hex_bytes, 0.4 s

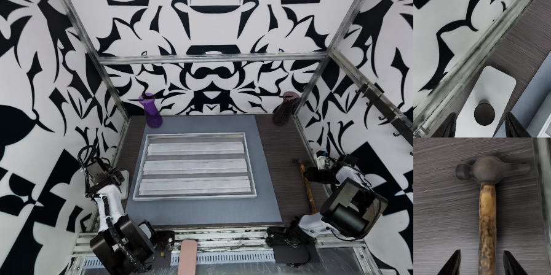R 522 817 375, -9 89 44, 98 15 -10, 43. L -439 764 333, -42 78 47, 77 3 64, 49. Camera 880, 0 80 60, 100 0 0

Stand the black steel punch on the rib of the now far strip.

80B80280180D80A8018537FE801804800800800732
